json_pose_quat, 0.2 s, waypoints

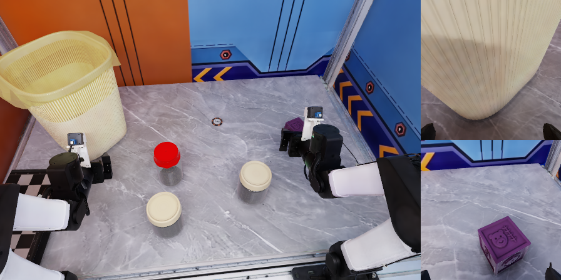R 386 -314 101, 93 -10 -36, -11 -99 -1, 93. L 374 311 75, 91 11 -39, 7 -99 -10, 93. Camera -108 13 714, 62 -7 -78, -11 -99 1
{"right": {"position": [0.386, -0.314, 0.101], "rotation": [0.028, 0.823, -0.049, 0.566], "gripper": 0.093}, "left": {"position": [0.374, 0.311, 0.075], "rotation": [0.063, -0.835, -0.001, -0.547], "gripper": 0.093}}

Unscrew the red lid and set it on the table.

{"right": {"position": [0.396, -0.280, 0.142], "rotation": [0.005, 0.830, -0.010, 0.558]}, "left": {"position": [0.353, 0.295, 0.126], "rotation": [0.083, -0.787, 0.069, -0.608]}}
